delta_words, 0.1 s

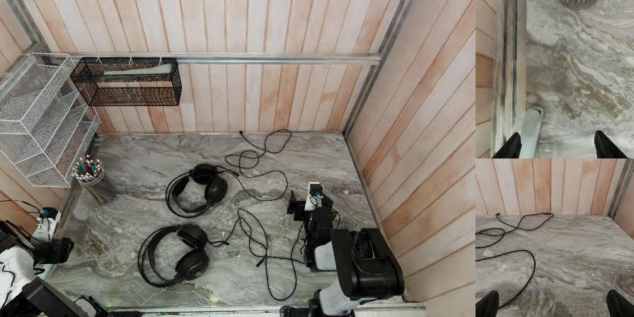R 238 782 480, 3 20 98, 100 -1 -3, 94. L -534 794 307, -8 85 52, 100 10 0, 68. Camera 889, 0 78 63, 100 -1 0

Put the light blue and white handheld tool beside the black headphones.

R right 0 L left 15 down 2 near 23 tipnear 6 cw 5 tipleft 1 close 1
